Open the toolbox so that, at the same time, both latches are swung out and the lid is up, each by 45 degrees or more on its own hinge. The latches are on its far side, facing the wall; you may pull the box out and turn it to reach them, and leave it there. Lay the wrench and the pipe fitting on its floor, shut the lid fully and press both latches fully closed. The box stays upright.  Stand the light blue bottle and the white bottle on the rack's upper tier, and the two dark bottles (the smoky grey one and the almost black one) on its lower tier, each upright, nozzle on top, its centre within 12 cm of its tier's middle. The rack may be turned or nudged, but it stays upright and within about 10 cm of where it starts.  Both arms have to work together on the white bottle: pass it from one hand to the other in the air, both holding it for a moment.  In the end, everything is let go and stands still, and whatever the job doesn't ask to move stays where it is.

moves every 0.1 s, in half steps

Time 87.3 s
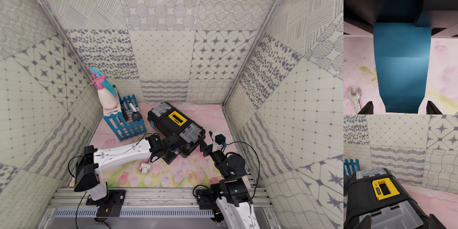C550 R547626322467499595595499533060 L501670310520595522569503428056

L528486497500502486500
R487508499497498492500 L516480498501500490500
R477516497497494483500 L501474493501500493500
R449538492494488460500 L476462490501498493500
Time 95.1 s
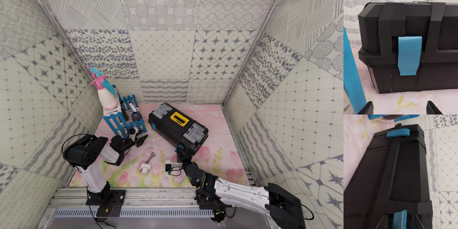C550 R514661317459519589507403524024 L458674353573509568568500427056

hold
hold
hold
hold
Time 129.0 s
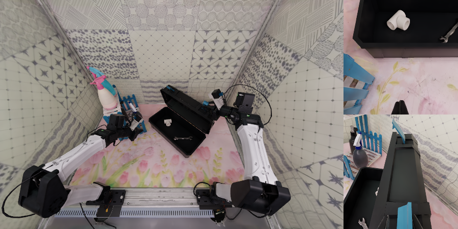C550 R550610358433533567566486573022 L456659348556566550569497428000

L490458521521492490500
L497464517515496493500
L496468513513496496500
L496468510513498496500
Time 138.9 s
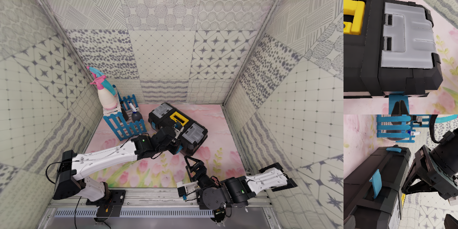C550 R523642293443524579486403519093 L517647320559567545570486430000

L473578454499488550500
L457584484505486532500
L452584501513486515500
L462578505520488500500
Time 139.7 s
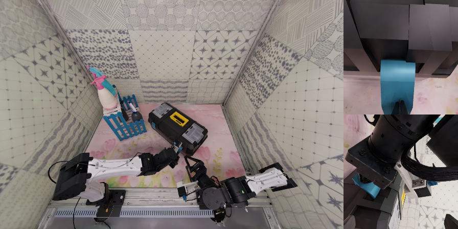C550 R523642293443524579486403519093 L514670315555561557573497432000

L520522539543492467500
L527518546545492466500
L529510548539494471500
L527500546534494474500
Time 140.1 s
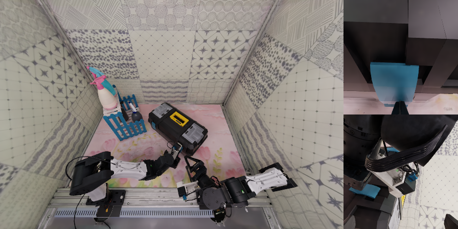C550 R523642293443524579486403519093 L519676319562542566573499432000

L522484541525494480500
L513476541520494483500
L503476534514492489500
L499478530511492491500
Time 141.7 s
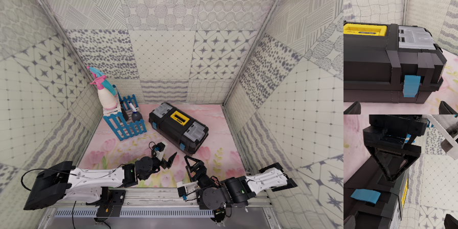C550 R523642293443524579486403519093 L502648313567520571573494432086

L406476467492500526512
L415492470492500528500
L435516475490500530500
L453524482490500527500
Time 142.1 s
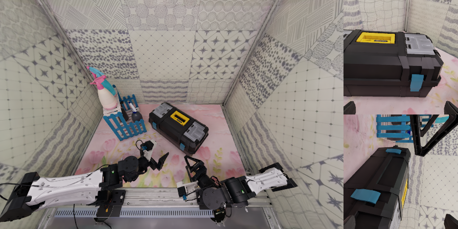C550 R523642293443524579486403519093 L491639310567522571573495432093

L470528488492500523500
L480528492493500518500
L486524492495500514500
L487518493496500510500
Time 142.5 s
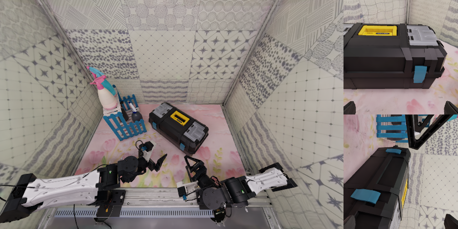C550 R523642293443524579486403519093 L489642309566527570573499432093

L490512493497500509500
L491510494497500506500
L491508494
L496504496
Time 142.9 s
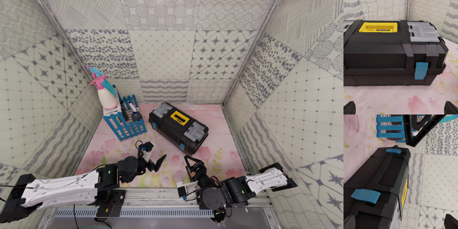C550 R523642293443524579486403519093 L488643309565529570573500432093

L497502497
hold
hold
hold
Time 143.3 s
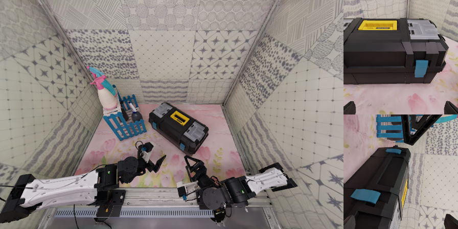C550 R523642293443524579486403519093 L488643308565531570573500432093

hold
hold
hold
hold
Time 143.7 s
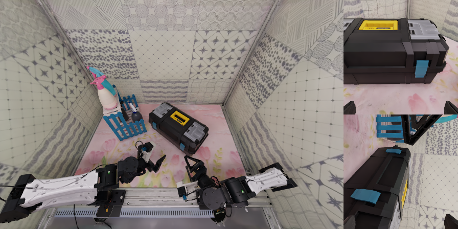C550 R523642293443524579486403519093 L488643308565531570573500432093

hold
hold
hold
hold
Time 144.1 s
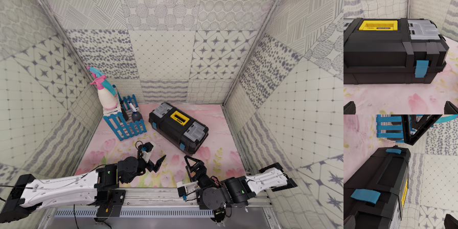C550 R523642293443524579486403519093 L488643308565531570573500432093

hold
hold
hold
hold
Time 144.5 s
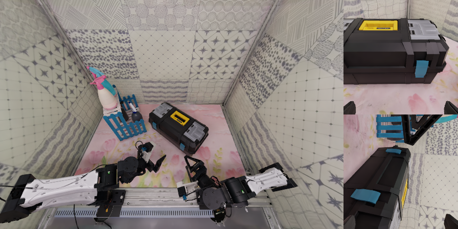C550 R523642293443524579486403519093 L488643308565530570573500432093

done
